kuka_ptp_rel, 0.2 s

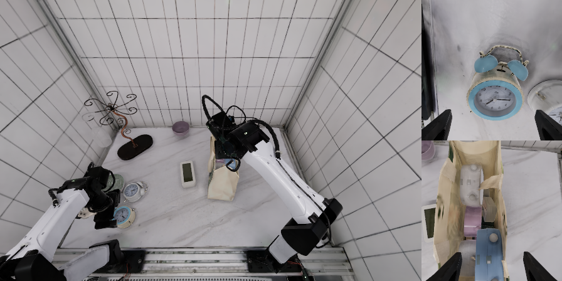R joints 38 95 110 -80 24 32, 328 -140 293, 55 -9 -83, -2 -99 10, 69. L joints 11 66 45 -70 0 -93, 157 335 86, -2 0 -100, 97 23 -2, 91. Camera -54 -59 800, 65 0 -76, 0 -100 0

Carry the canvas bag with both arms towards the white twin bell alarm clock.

R: PTP_REL {A1 -0.06, A2 -0.02, A3 -0.05, A4 0.21, A5 -0.25, A6 0.09}
R: GRIP(70.2)
L: GRIP(92.6)
